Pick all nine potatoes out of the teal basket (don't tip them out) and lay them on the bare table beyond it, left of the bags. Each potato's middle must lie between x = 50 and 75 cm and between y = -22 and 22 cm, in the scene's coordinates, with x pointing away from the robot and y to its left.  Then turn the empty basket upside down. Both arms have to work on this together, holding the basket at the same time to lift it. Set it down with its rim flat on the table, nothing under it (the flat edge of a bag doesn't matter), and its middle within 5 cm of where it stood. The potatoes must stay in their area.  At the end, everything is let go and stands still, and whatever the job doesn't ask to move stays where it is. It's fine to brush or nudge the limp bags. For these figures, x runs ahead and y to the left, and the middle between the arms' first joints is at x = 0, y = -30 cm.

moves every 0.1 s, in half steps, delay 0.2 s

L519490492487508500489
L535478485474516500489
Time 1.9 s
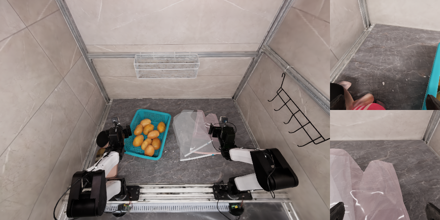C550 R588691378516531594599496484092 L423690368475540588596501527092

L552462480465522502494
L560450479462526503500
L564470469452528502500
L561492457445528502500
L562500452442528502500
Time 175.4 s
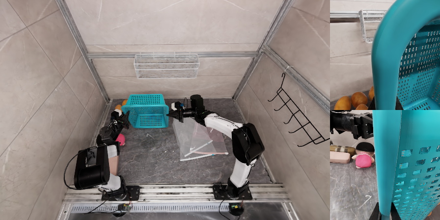C550 R500661377403520513508478597010 L440662380540483590592507461014

R498492493 L485504475502500501525
R500490497 L451540463492492507500
R498490499 L433564449487488507500
R498490499 L443570462484490507500
R498490499 L438556494485492506500
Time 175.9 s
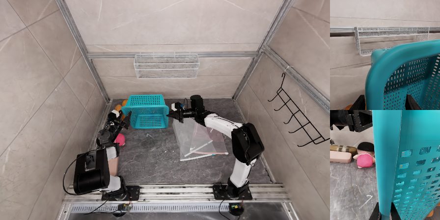C550 R500662377403520512507478597010 L439656372544474586590506456045

R498488499 L426542522485494506500
R498490499 L402538539483492505500
R498488499 L416540540483492502500
R497476472513502497491 L421540550483480502500
R496466448524502496491 L422540558483470499500
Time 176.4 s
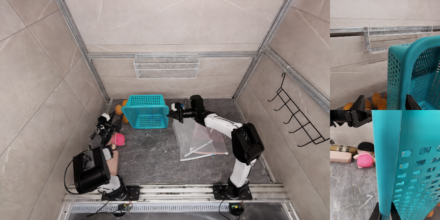C550 R500662376403520511507478597010 L427655372544474586590508456045

R498464439529502495491 L418540563483464499500
R500478433541502497491 L428554555480466496500
R502490440554504500491 L439568543477472497500
R503504448563506502491 L448572533474476497500
R500512456567506500491 L452570531476478498500
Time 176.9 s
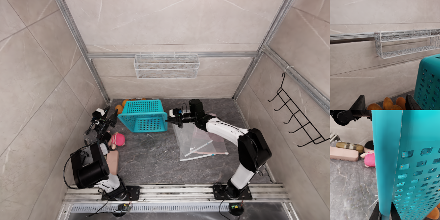C550 R498661364403524511504471596009 L422651376539471587592510462045

R496520466568506501491 L455568530477480500500
R497526475570506500491 L457564527480480499500
R499532482570508500491 L463558524482484501500
R502536488568510498491 L471546517484488500500
R504540495568510498491 L482530509489492501500
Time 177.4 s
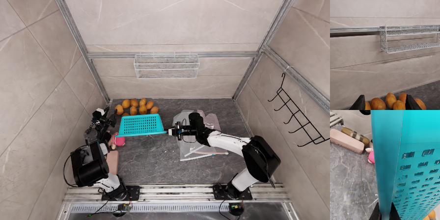C550 R496671349403522513497439579009 L419656379534476591594506467045

R504544501568512498491 L492520507493496502500
R505550509569512497491 L499512504
R506556518569512497491 L502506501
R508560525567510497491
R512564530565510496492
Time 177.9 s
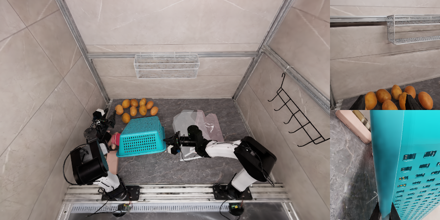C550 R495682341403520516492418557009 L416660380530481593595505470045

R512538530550512499492 L504498498
R515534533545512498492 L504498498
R515530533540512499492 L504498498
R515532535540510499492 L503498500
R516520534531512500492
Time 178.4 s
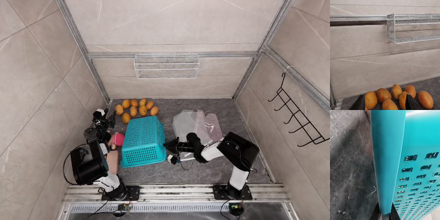C550 R495695341403519518487406530009 L416660380530481594595505471045

R518516532528512500492
R517514529524510499492
R517514529523510500492
R517512529520510501492
R519510528520510501492
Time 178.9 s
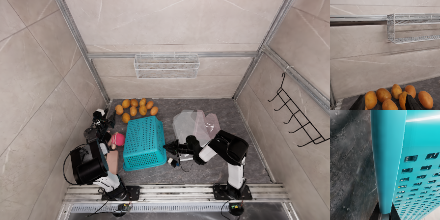C550 R495701341403518518484402515009 L416660380530481594595505471045

R519510528518510499492
R519512528517510501492
R519508528514512501492
R519502528512512502492
R519498528509512502492
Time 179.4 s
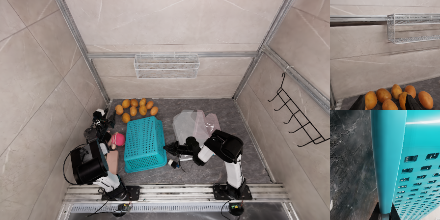C550 R495705341403518518483402505009 L416660380530481593595505471045

R519496528506512502492
R519496528506514502492
R519496528505514504492
R515496525503512503492
R511494522503510503492
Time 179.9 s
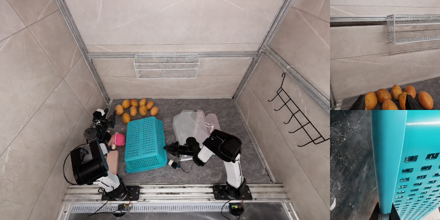C550 R495706342403518519482402503009 L416660380530481593595505470045

R504492514503506503492
R501490506
R497490500
R497492497
R497490497
